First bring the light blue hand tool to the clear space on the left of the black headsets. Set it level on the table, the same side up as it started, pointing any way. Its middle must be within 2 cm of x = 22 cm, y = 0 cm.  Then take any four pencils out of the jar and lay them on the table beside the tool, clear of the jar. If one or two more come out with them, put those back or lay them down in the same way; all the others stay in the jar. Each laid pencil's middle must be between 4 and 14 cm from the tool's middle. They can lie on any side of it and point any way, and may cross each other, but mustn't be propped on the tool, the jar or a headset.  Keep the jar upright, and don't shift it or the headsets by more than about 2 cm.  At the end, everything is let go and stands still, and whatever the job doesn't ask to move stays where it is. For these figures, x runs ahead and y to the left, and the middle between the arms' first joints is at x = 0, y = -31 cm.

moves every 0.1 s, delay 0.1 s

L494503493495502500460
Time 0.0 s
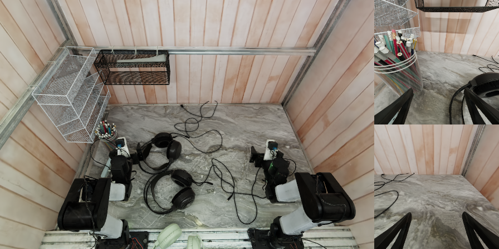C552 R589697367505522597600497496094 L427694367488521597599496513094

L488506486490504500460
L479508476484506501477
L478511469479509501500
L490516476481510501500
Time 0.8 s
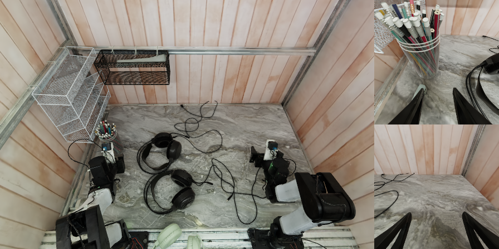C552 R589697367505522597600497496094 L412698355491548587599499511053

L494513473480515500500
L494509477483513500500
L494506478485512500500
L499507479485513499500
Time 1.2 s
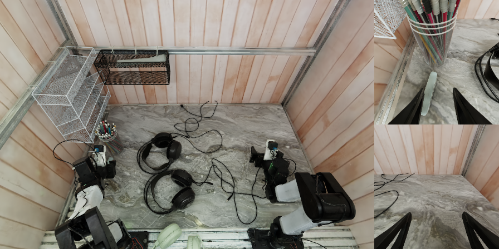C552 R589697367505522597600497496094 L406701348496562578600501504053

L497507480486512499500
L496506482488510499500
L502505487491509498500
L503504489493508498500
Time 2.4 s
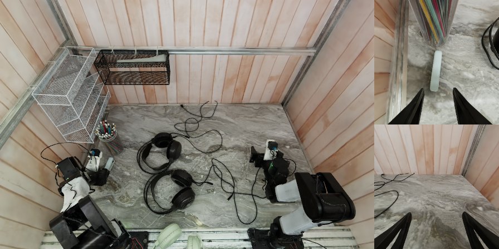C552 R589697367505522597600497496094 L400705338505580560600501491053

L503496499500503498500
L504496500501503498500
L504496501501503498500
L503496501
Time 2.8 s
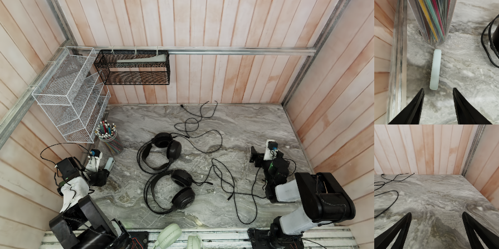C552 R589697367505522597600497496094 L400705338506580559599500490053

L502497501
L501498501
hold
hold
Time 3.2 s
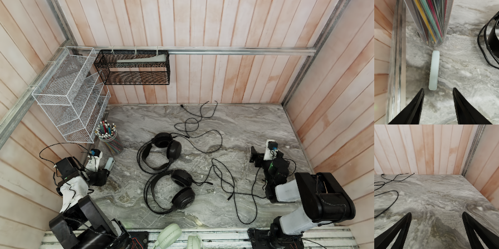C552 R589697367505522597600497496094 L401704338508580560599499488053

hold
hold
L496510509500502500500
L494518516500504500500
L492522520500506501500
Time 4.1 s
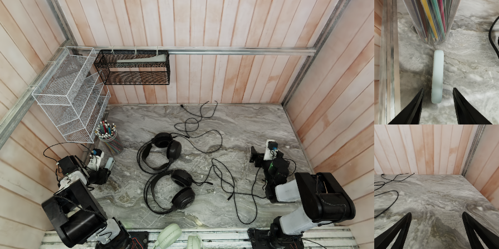C552 R589697367505522597600497496094 L399712342512581557599496484053

L500508513503501502500
L500507511
L501507510
L501508509
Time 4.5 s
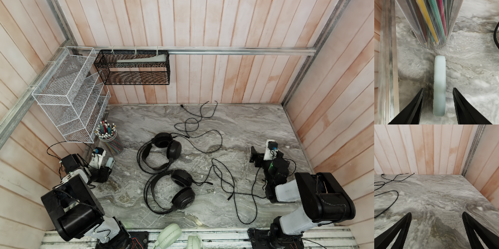C552 R589697367505522597600497496094 L399714346512580558598498482053

L502509508
L501508505
L501505503
L500504501
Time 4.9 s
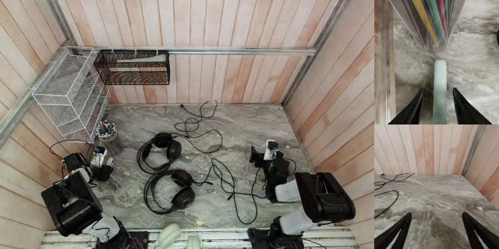C552 R589697367505522597600497496094 L399716348513580559598498481053

L501505500
L501505499
L501505499
L502505498
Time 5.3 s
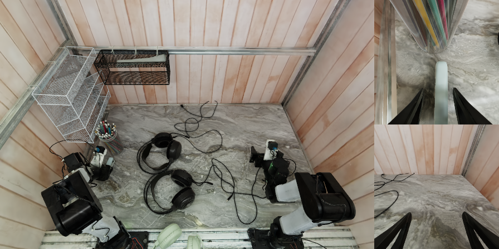C552 R589697367505522597600497496094 L399716349512579560598499482053

L502505497
L501505497
L500503498
hold
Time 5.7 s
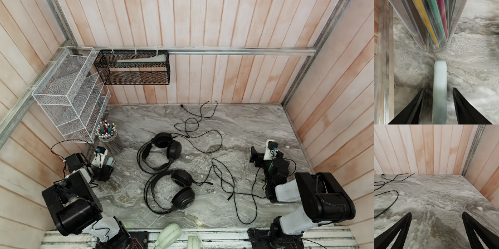C552 R589697367505522597600497496094 L399717348512579560598499483053

hold
hold
hold
hold
L500500500500501500460
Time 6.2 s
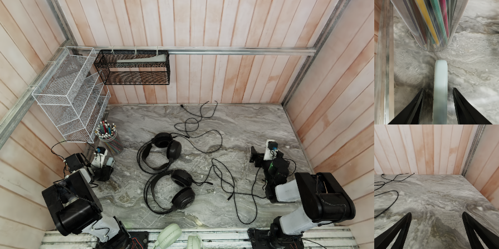C552 R589697367505522597600497496094 L399717348511580559599499483053

L500500500500501500460
L500500500500501500478
L500500500500500500493
L500500500500500500493
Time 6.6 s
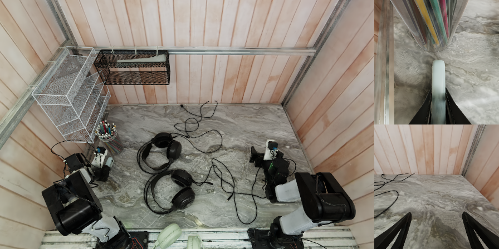C552 R589697367505522597600497496094 L399717348511580559599499483020

L500500500500500500493
L501493497
L503486494
L513480486500498500490
L523475480500497500490
L532478476501495501490
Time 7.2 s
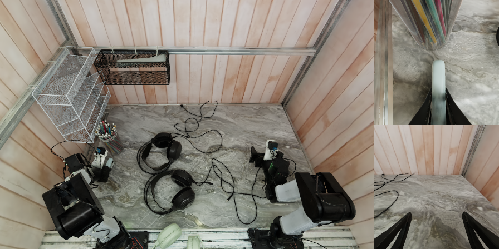C552 R589697367505522597600497496094 L401715346511580558599498483020

L536485476501493500490
L537493476500492499490
L534495476500490499490
L532494478501489500490
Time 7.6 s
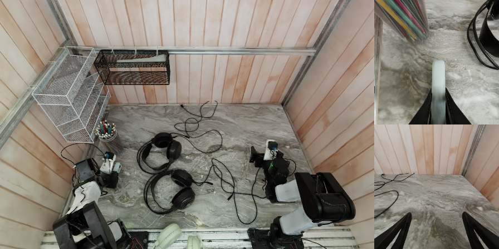C552 R589697367505522597600497496094 L414712337509580559599499485020

L531494479501488500490
L518495486501489500490
L514500487500489499490
L511504487500488499490
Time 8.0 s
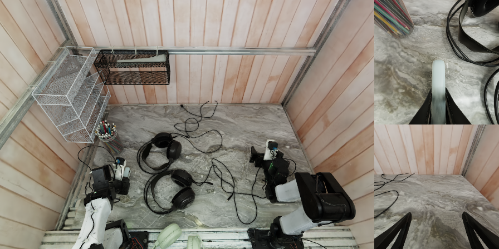C552 R589697367505522597600497496094 L426711331506580560599500489020

L514505487501490500490
L512502490502491500490
L504499495502491500490
L499500499502491501490
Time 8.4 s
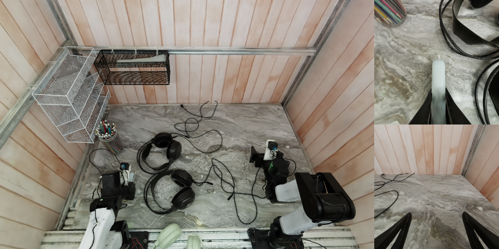C552 R589697367505522597600497496094 L432714326504581558600500493020

L497502500502492501490
L498503501503494501490
L498502503504495501490
L498500506506496501490
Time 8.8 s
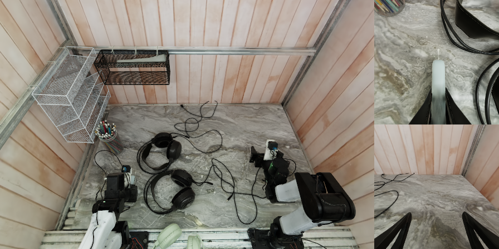C552 R589697367505522597600497496094 L433716324502583556600500497020

L499502504505496501490
L499502503504496500490
L499500503503497500490
L498500502502497500490
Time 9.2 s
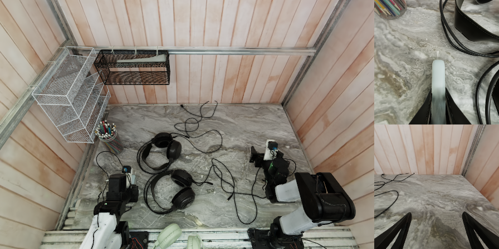C552 R589697367505522597600497496094 L434717325501580560600500499020

L498500501
L498500501
L498500501
L498500501
L498500501
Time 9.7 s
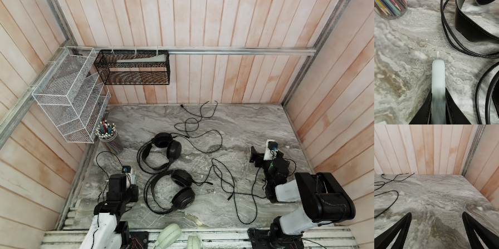C552 R589697367505522597600497496094 L434717325501580560600499499020

L498500501
hold
hold
hold
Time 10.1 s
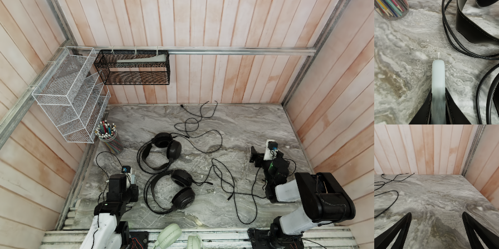C552 R589697367505522597600497496094 L433717325500579561600500500020

hold
L499500499500500501519
L499500499500500501519
L500499500500500500514
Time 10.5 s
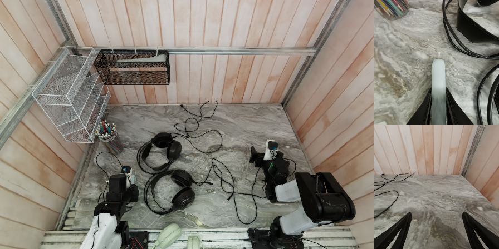C552 R589697367505522597600497496094 L433717325500579561600500501024

L501497502
L501497502
L501496502
L501482503
L501469503
L497455509505499501500
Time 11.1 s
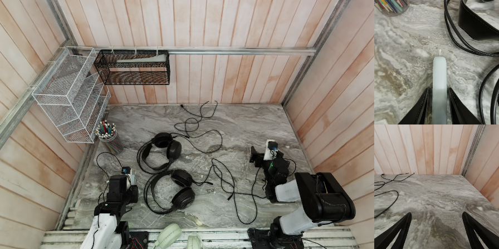C552 R589697367505522597600497496094 L433718324499580560600500501037

L493450514508497501500
L486459519511494502500
L481466524515492503500
L476469530518490505477
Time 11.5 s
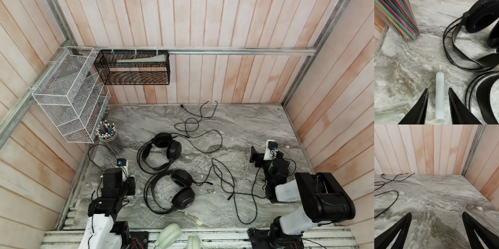C552 R589697367505522597600497496094 L431702329497573568600501504037

L475465538523490505477
L473462543526490506487
L472460545529489506500
L472459544530489506500
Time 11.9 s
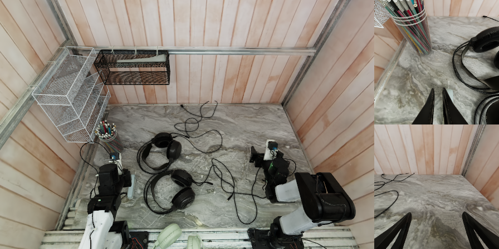C552 R589697367505522597600497496094 L424696338487561578599503514015

L472457544531489507500
L472452543532489507500
L472450543533489506500
L474449537532489506500
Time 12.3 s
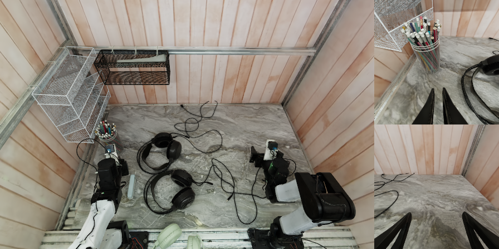C552 R589697367505522597600497496094 L417690350476543587597505524015

L476451532530490505500
L484457520524493504500
L489463512519495503500
L493469506514497502500
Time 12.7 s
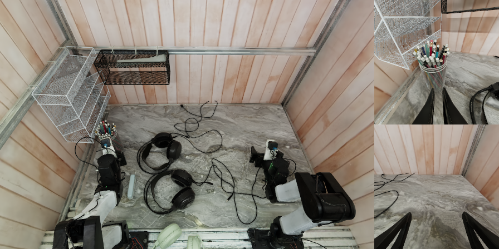C552 R589697367505522597600497496094 L412684359468526591595503532015

L495477504510498501500
L496484503507499501500
L496485503506499501500
L497487503505499501500
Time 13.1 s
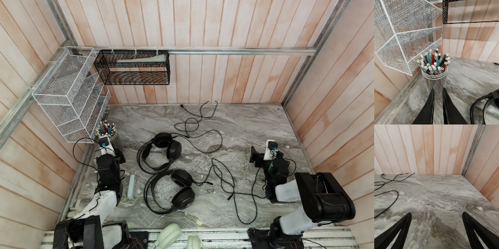C552 R589697367505522597600497496094 L411680359466520592594502534015

L498491502504500500500
L499494502
L500496502
L501499502
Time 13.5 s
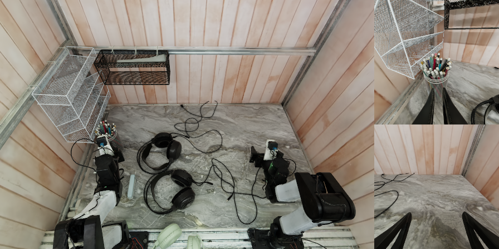C552 R589697367505522597600497496094 L410678360465516592594501535015

hold
hold
hold
hold
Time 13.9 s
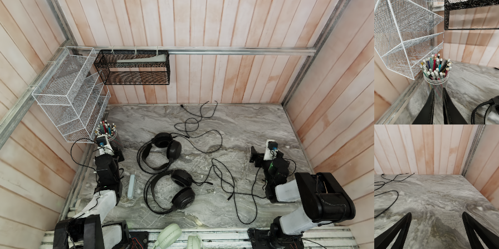C552 R589697367505522597600497496094 L410678360465516592594501535015

L503499507501499501500
L505497514503498502500
L506495521505496502500
L505491522507495503500
L501488516508495503500
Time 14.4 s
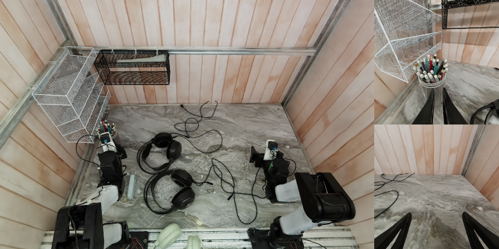C552 R589697367505522597600497496094 L412679365465515592594502535015

L496488513507495502500
L494490511506496502500
L495494511504497501500
L496497509502498501500
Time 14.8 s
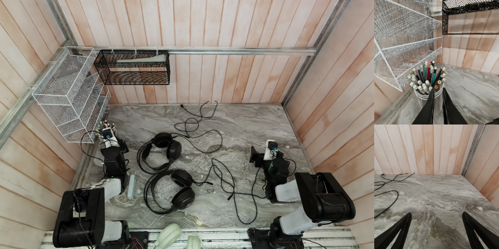C552 R589697367505522597600497496094 L412677370462509592592501539015

L496499507
L496500507
L496502507
L496503507
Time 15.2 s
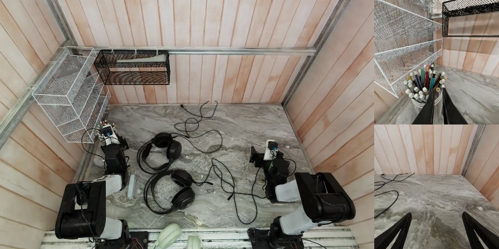C552 R589697367505522597600497496094 L412676374461507592592500539015

L496503505
L497502502
L498502500
L498502499
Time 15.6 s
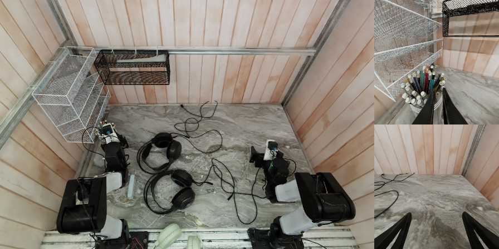C552 R589697367505522597600497496094 L411676375461507592592500540015

L498502499
L498502499
L498502499
L499502499
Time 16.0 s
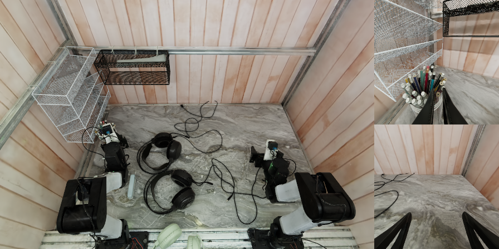C552 R589697367505522597600497496094 L411676375460507592592500540015

L500502499
L500502499
L500502499
L500502499
L500502499
L500502499
L500502499
L500502499
L500502499
L500502499
L500502499
L500502499
L500502499
L500502499
L500502499
L500502499
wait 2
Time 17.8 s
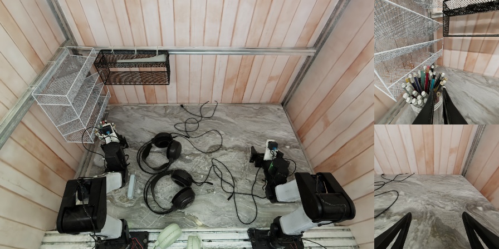C552 R589697367505522597600497496094 L411676375460507591592501540015

hold
hold
L500500500500500500492
L500500500500500500492
